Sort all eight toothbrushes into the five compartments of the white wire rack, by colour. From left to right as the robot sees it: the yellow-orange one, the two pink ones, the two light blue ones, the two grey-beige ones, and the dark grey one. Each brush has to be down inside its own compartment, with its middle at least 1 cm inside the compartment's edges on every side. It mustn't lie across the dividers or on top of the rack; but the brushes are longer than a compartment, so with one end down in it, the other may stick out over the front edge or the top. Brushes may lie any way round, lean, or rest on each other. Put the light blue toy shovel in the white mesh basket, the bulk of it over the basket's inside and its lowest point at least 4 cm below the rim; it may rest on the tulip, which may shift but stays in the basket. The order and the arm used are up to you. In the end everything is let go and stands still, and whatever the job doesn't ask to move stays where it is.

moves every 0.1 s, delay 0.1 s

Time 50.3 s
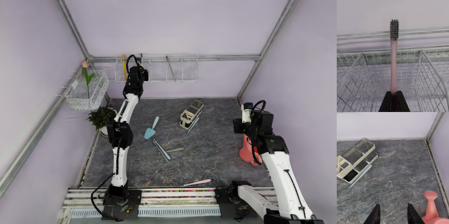C551 R592650357502558581600500498035 L456631452499506600600507501011

L497498502501500501507
L497499502
L498501502
L498501502
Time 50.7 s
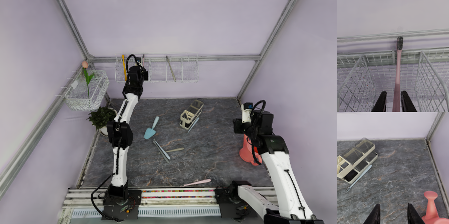C551 R592650357502558581600500498035 L456630452499505600600508501021

hold
hold
L501497500
L501495499
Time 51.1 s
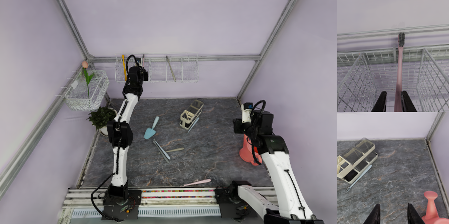C551 R592650357502558581600500498035 L455632452499506600600509501021

L501496499
L500496499
L500497499
L501497499
L501497499
L500498499
hold
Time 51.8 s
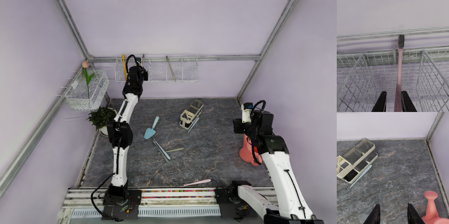C551 R592650357502558581600500498035 L455631452499505600600508501021

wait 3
L500489493
L499479487501500500500
L498459468504500499500
L498439449507500499500
